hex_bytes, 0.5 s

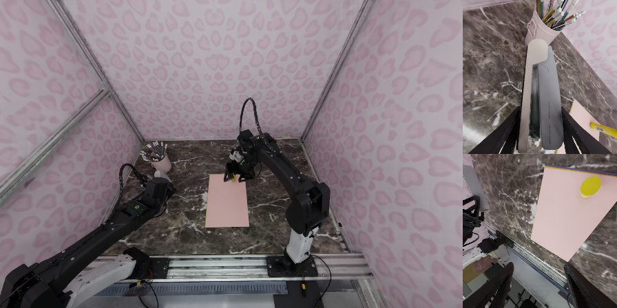R 6 604 351, -49 86 -12, 83 50 24, 73. L -312 672 342, -15 66 73, 71 -45 55, 54. Camera 802, 0 77 64, 100 0 0

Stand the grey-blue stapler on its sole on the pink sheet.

82C7A581A7EF7F37FF2DC6129BA71863276273C801
